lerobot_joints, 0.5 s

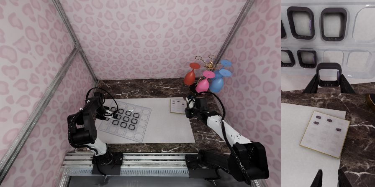R joints 7 70 41 -24 -3 -4, 315 -255 108, 57 12 -81, 21 -98 0, 27. L joints 13 93 59 -52 0 117, 279 367 59, 5 1 -100, -97 24 -4, 37. Camera -117 36 887, 60 6 -79, 4 -100 -5
{"right_j1.pos": 7.0, "right_j2.pos": 70.2, "right_j3.pos": 40.8, "right_j4.pos": -23.9, "right_j5.pos": -3.0, "right_j6.pos": -3.7, "right_grip.pos": 29, "left_j1.pos": 12.9, "left_j2.pos": 92.9, "left_j3.pos": 59.0, "left_j4.pos": -52.3, "left_j5.pos": -0.3, "left_j6.pos": 117.0, "left_grip.pos": 39}

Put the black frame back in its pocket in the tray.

{"right_j1.pos": 7.0, "right_j2.pos": 70.2, "right_j3.pos": 40.8, "right_j4.pos": -23.9, "right_j5.pos": -3.0, "right_j6.pos": -3.7, "right_grip.pos": 32, "left_j1.pos": 12.9, "left_j2.pos": 93.8, "left_j3.pos": 57.3, "left_j4.pos": -49.3, "left_j5.pos": 0.0, "left_j6.pos": 117.9, "left_grip.pos": 0}
